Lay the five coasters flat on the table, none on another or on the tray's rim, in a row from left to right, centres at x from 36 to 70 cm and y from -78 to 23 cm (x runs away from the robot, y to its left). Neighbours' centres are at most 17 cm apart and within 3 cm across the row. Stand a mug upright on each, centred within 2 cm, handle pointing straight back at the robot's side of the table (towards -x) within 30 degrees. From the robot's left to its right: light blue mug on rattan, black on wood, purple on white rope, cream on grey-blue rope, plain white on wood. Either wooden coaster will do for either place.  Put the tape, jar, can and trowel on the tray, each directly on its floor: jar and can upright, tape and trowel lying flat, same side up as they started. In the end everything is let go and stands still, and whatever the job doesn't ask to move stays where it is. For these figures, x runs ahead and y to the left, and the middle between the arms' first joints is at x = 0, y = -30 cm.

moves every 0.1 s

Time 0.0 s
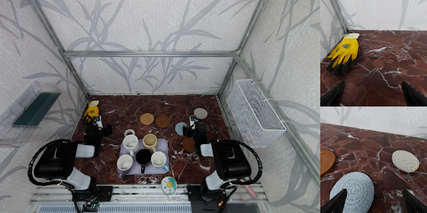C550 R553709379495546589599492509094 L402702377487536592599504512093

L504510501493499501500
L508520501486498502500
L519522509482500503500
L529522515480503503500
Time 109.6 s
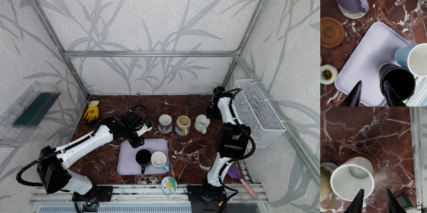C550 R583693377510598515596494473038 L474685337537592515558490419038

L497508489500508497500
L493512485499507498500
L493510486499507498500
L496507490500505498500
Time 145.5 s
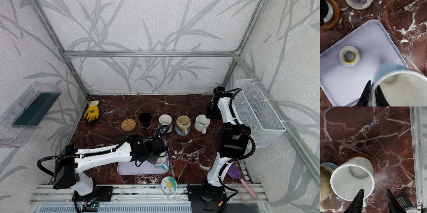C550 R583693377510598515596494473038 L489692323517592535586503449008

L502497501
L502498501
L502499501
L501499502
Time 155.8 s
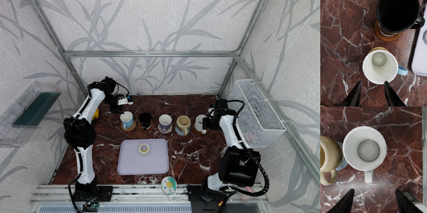C550 R576693359504595531599500488070 L440682389533594511519504402038

R486503470510488498500 L529498470499499504500
R490501481508491499500 L529499469499498504540
R493498496506494499500 L529499470500498503540
R497498507505496500500 L529500470500497503537
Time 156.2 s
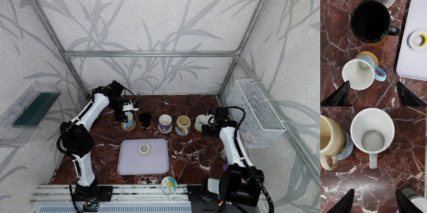C550 R573693352503593537600498495070 L449681377529595508517503402081

R497500507503497500500 L521501481501497502516
R497501505502498501500 L521503481500497501508
R497501504 L522505479500496501500
R497502503 L527507471499497502500
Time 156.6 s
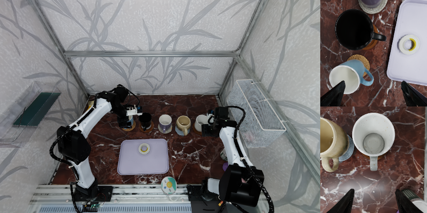C550 R573693353503592539600499496070 L455682368528596509518504402093

R498502502 L523504478
R499502501 L523503479501497501500
L522506477501496501500
L525509470500496502500
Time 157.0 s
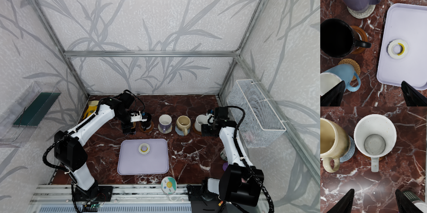C550 R573693354502592539600499497070 L462683358526596509518504402093

L522506478500497501500
L523505479500496501500
L522507477499495501500
L524510470499495503500
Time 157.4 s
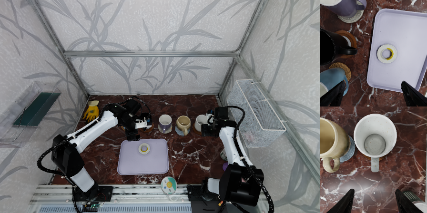C550 R573693354502592539600499497070 L468684349525597508518504402093

L521508476499497502500
L517507475498496503500
L515508473497496505500
L515510465496496507500
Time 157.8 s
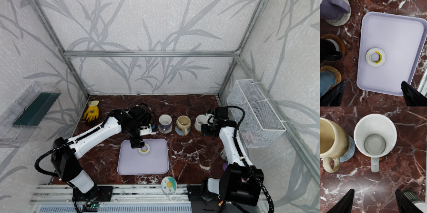C550 R573693354502592539600499497070 L475686340523597507518503402093

L514509467496497507500
L513509467496496508500
L514508467497495508500
L517508464497496509500
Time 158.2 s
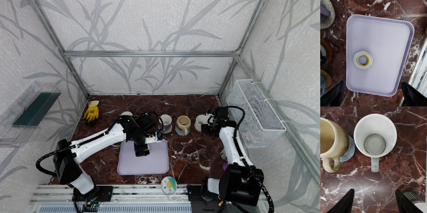C550 R573693354502592539600499497070 L481687329518598505517502401093

L513508472497497508500
L514508475497496508500
L519509475497496508500
L525509470497496509500
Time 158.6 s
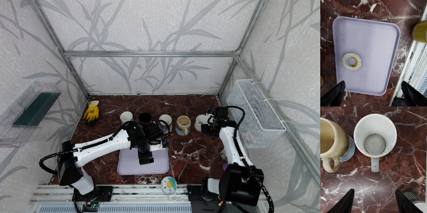C550 R573693354502592539600499497070 L486687319514599503517501401093

L520510475498497508500
L518510475498496508500
L519510474498496508500
L525510469498497509500
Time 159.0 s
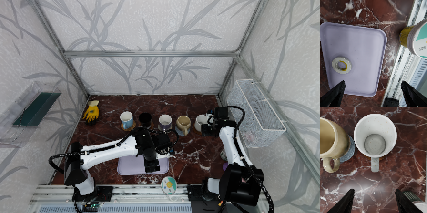C550 R573693354502592539600499497070 L492688311511599502517500401093

L520511474498498508500
L518512474498497508500
L517512472497496508500
L522512469497497508500
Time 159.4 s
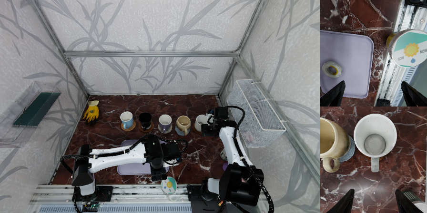C550 R573693354502592539600499497070 L500689301508600500516498401093

L519513471498498508500
L516513474498497507500
L513513479498497507500
L513512482498497506500
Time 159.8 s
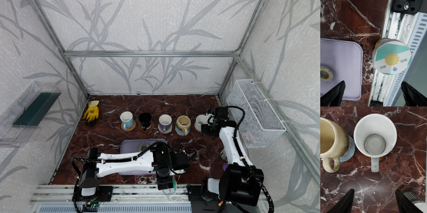C550 R573693354502592539600499497070 L506689294506600499516498401093

L513513482499498506500
L510513484499498506500
L507513486499498506500
L506512489499498506500
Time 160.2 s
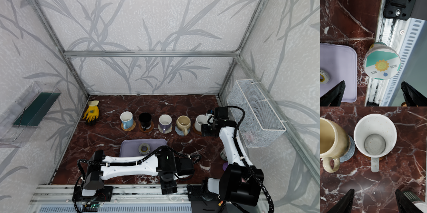C550 R573693354502592539600499497070 L510690290506600498517497401093

L505512490499499506500
L506512489499499506500
L506513488499499506500
L504513489499499506500
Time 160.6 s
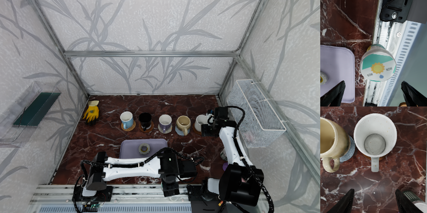C550 R573693354502592539600499497070 L512690288506600498517497402093

L502513492500499506500
L500513494500499506500
L500512496500499505500
L500513496500500505500
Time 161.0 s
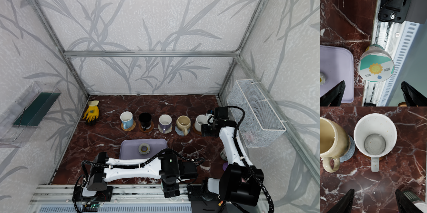C550 R573693354502592539600499497070 L512690287506600498517497402093

L500513496500500505500
L500511496500500505500
L500507498500500503500
hold
